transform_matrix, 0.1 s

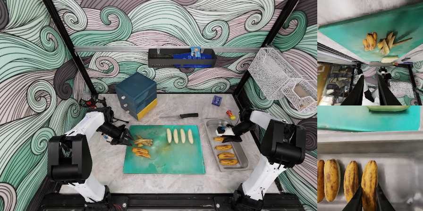R 322 -329 38, -4 46 -89, 100 6 -2, 25. L 265 206 123, -13 -67 -73, 98 -18 -1, 29. Camera -58 58 799, 65 0 -76, 0 -100 0
right matrix: -0.044 0.998 -0.044 0.322 0.886 0.059 0.460 -0.329 0.461 -0.018 -0.887 0.038; gripper: 0.025
left matrix: 0.125 0.984 -0.128 0.265 0.719 -0.179 -0.672 0.206 -0.684 -0.008 -0.729 0.123; gripper: 0.029

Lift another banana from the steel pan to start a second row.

right matrix: -0.024 0.999 0.022 0.319 0.883 0.011 0.470 -0.321 0.470 0.031 -0.882 0.099; gripper: 0.024
